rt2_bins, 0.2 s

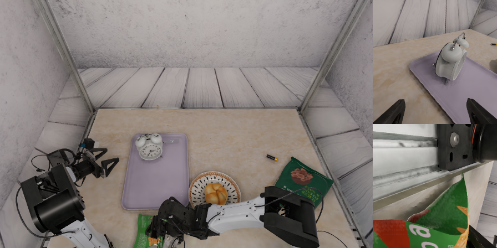R 96 167 36, 1 66 -75, 3 75 66, 68. L 370 370 116, 70 -67 -26, -65 -74 16, 80. Camera -135 66 879, 66 -1 -75, -1 -100 0

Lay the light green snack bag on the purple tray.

0 128 127 127 127 128 127 60 128 128 129 128 128 127 23
